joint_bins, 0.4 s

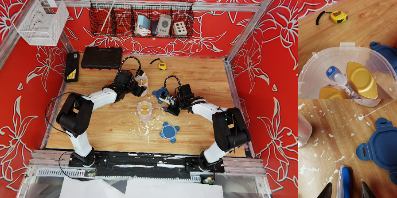R joints 21 96 49 -16 -25 -40, 313 -113 37, 25 54 -80, 92 -40 2, 44. L joints -28 106 63 4 11 9, 430 52 94, 60 -52 -61, -65 -76 0, 70. Camera -112 -10 908, 48 1 -88, 4 -100 1

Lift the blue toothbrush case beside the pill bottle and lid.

132 136 137 118 138 128 121 128 128 128 128 128 128 164
